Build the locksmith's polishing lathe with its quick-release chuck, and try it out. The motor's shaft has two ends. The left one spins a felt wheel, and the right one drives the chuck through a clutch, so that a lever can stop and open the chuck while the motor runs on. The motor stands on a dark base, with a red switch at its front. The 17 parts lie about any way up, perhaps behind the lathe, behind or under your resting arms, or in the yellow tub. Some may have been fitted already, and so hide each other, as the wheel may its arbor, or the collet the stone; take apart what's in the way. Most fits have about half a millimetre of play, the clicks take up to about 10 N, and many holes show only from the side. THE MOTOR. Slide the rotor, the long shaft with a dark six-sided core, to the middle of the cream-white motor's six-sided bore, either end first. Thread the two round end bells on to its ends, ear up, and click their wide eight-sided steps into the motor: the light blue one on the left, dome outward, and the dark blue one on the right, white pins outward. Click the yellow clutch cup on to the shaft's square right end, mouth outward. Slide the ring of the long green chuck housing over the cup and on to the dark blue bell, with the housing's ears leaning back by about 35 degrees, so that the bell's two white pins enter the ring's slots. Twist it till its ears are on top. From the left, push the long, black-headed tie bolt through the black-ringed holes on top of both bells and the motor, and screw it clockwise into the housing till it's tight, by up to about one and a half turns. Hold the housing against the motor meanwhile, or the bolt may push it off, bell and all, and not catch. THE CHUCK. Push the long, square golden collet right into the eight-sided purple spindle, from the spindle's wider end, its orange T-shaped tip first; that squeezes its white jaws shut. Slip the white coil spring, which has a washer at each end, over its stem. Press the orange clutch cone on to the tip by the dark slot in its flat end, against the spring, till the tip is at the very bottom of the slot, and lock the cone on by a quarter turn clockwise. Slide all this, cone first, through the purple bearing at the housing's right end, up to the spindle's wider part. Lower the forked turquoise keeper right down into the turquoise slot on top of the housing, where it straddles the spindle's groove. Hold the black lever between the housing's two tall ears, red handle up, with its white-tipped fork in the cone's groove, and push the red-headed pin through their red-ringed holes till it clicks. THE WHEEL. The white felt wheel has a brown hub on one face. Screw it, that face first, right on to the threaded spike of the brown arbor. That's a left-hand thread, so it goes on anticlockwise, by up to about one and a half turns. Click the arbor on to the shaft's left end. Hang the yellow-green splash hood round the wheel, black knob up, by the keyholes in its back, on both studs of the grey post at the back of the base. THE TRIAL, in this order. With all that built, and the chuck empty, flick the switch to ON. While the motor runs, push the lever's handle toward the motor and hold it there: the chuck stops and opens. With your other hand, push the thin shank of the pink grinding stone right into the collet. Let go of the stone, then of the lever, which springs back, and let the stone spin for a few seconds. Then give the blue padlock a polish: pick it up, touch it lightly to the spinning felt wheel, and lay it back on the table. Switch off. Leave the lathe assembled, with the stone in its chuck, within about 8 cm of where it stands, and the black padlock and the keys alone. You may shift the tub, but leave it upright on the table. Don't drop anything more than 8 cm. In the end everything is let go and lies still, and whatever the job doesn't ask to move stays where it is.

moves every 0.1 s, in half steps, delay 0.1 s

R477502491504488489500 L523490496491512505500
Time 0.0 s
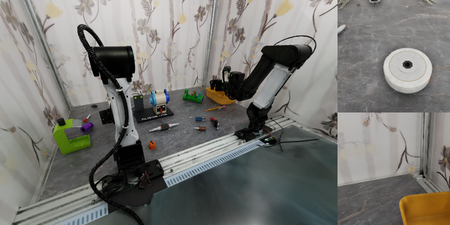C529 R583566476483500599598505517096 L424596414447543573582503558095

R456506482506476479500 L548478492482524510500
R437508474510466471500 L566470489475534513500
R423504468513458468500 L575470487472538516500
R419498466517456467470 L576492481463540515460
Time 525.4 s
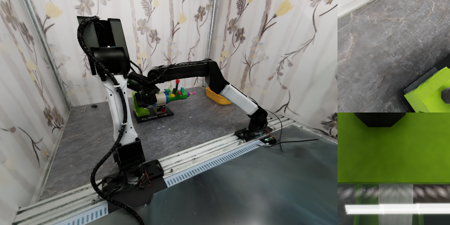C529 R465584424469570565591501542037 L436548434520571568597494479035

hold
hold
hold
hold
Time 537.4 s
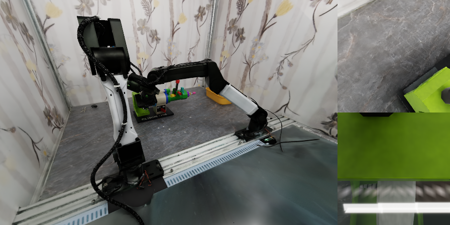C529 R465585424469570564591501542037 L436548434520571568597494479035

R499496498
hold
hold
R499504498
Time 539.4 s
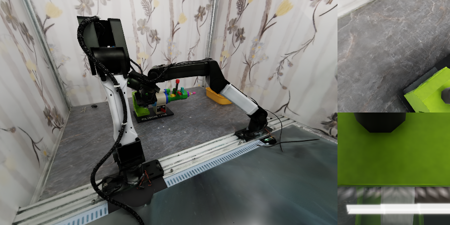C529 R465583424468570564591502542037 L436548434520571568597494479035

R500508500
R500508500
R500508500
R500508500
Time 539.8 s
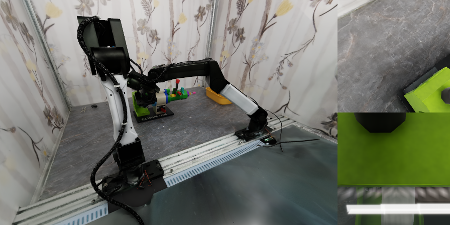C529 R465583424468570564591502542037 L436548434520571568597494479035

R500508500
R502508499
R502508499
R502510499
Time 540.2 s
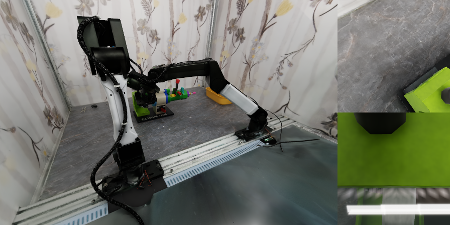C529 R465583424468569564591502542037 L436548434520571568597494479035

R502508499
R502510499
R502510499
R502510499
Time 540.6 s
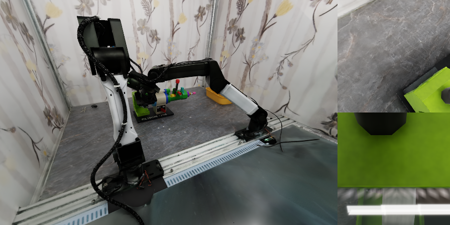C529 R465583424468569565591502542037 L436548434520571568597494479035

R503508497
R503508495
R503508495
R503510495
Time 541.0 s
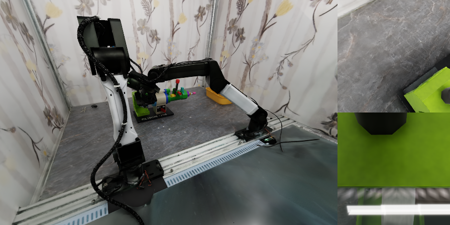C529 R465583424468569565591502542037 L436548434520571568597494479035

R505508496
R505508496
R505508496
R505508496
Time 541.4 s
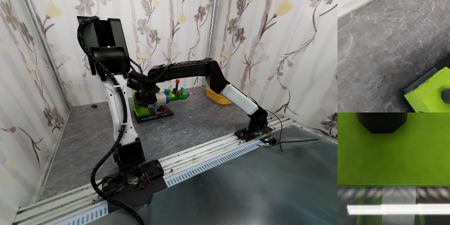C529 R465583424468569565591503542037 L436548434520571568597494479035

R505510496
R505508496
R503506497
R503506497
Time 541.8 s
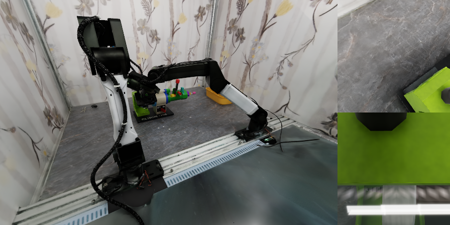C529 R465583424468569565591502542037 L436548434520571568597494479035

R502504496
R503504495
R505506496
R503504495
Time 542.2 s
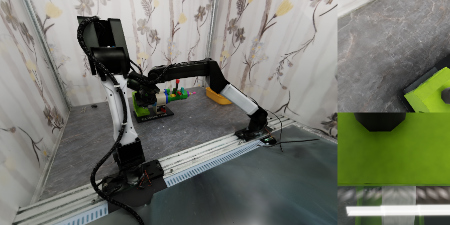C529 R465584424469569565591502542037 L436548434520571568597494479035

R502502496
R501500494
R501500494
R501500494
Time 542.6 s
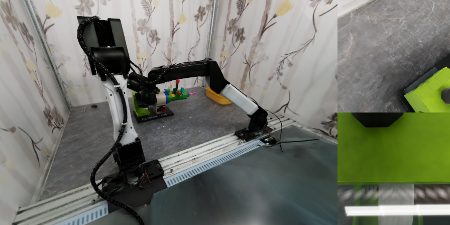C529 R465584424469569565591501542037 L436548434520571568597494479035

R501498494
R501498494
R499498496
R500498497
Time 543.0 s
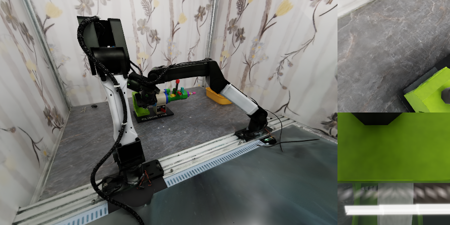C529 R465584424469569565591501542037 L436548434520571568597494479035

R499498496
R500498497
R499498496
R499498496
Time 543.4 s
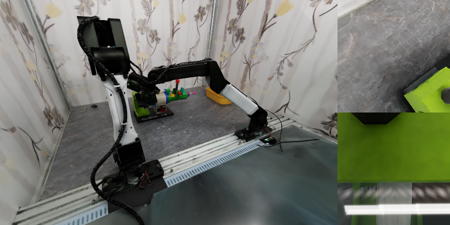C529 R465584424469570565591501542037 L436548434520571568597494479035

hold
hold
hold
hold
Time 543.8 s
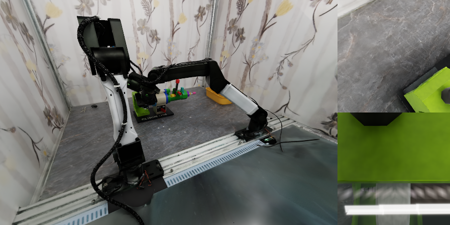C529 R465584424469569565591501542037 L436548434520571568597494479035

hold
hold
hold
hold
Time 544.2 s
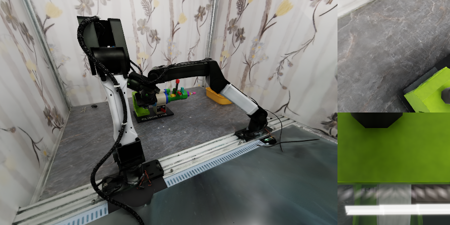C529 R465584424469569565591502542037 L436548434520571568597494479035

hold
hold
hold
hold
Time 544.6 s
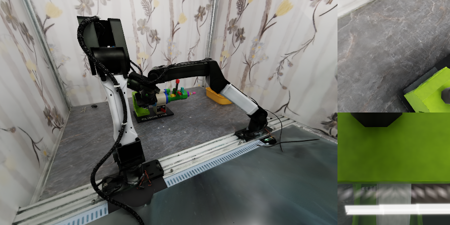C529 R465584424469569565591501542037 L436548434520571568597494479035

hold
hold
hold
R511488475501500504490
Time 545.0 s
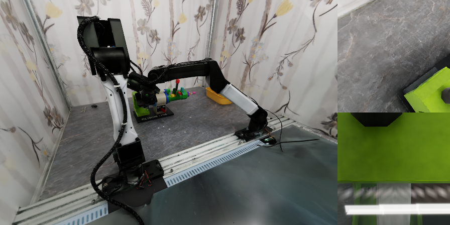C529 R465584424469570565591501542037 L436548434520571568597494479035

R523474452501500507490
R530470436501502510490
R516448453501502517490
R505440481499502521490
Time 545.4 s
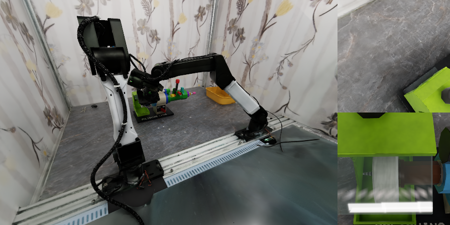C529 R469576417465568564590506543037 L436548434520571568597494479035

R502436512499504521490
R503462519502506514490
R503462526500504513490
R506460529500504513490
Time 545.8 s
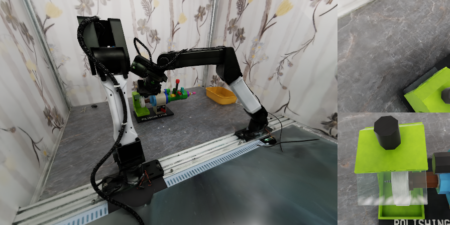C529 R469564417458564564589517542037 L436548434520571568597494479035

R506448532500502516490
R503460526500500513490
R506458526500498513490
R509460526501494510490
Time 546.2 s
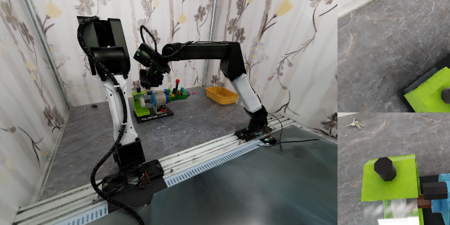C529 R471554422454560566588524540037 L436548434520571568597494479035

R511458532499494511490
R505472525499494508490
R506468526499492508490 L526510494494494502500
R509470526501490507490 L552518490488486507500
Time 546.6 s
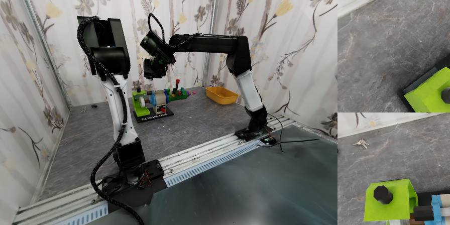C529 R475542428450555567587531540037 L436549434519571568598493479035

R514464533502488509490 L572524484483480511500
R509476526501490507490 L555506488491482511500
R510470528502488509490 L538504486496476514500
R513470528505486509490 L530516486499470514500
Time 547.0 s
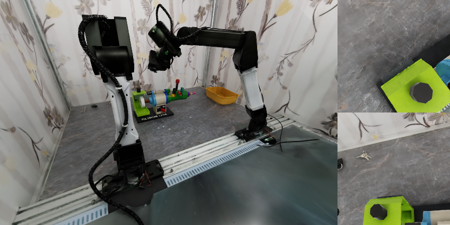C529 R480533434446551567584534541037 L449553432515577562598495483035

R520470533506486508490 L544532484496468517500
R509478526504488507490 L536518493500476513500
R512472529508488509490 L529512497507472515500
R516478528509484508490 L526516497511468517500
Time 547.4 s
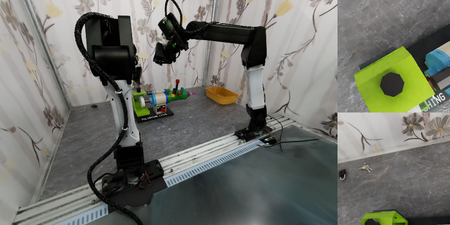C529 R487526440443546568582536544037 L458560429505581559600500491035

R528480537511484504490 L539526491511464517500
R514482530509486505490 L530510498512472514500
R516480528512484505490 L523510502517470512500
R520488527514482504490 L520514502523466512500
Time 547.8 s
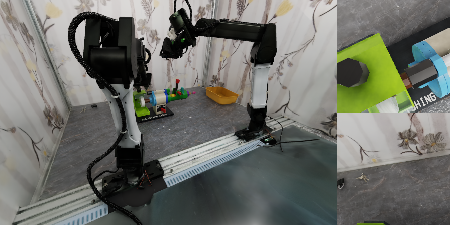C529 R495520446441541569581535548037 L467566426495581559600506499035

R533494533517480502490 L536526493524464514500
R519494529515484503490 L530510501522472510500
R520496525518482500490 L524506506528470508500
R525506524522478498490 L521508506532466507500
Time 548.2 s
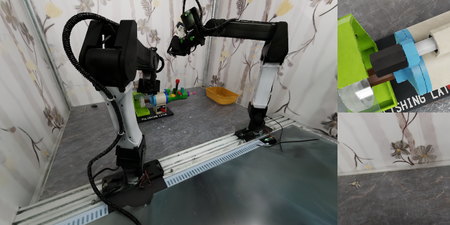C529 R505517451439537570579530553037 L476572424487577562599511508035

R539520528523476494490 L534526497533466509500
R522512523520480496490 L527510501528472505500
R516516516522478495490 L521508506532470504500
R515532511524474491490 L522514508537468503500
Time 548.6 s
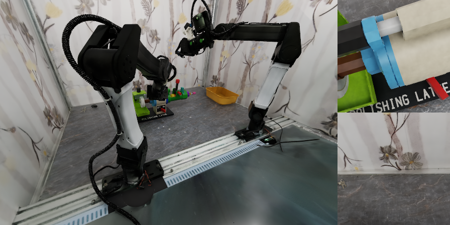C529 R515518455438534571578521558037 L483578423479570568598512517035

R530556514524472485490 L536536499537468503500
R533564514524472482490 L544548497535470502500
R522564505524468485490 L537542500541468499500
R513568497524466485490 L533534502544468497500
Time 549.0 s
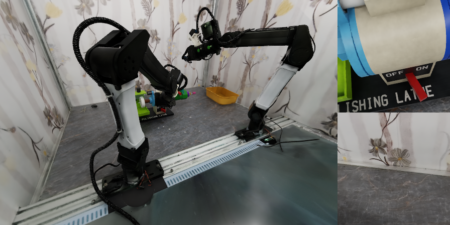C529 R526528458437535569575507565037 L493587421473562574596511525035

R495550497518470490490 L517516504537472498500
R491552492515470490490 L507516518536474496500
R491558489515468490490 L499522527535476495500
R503580485514468486490 L499542530531478497500
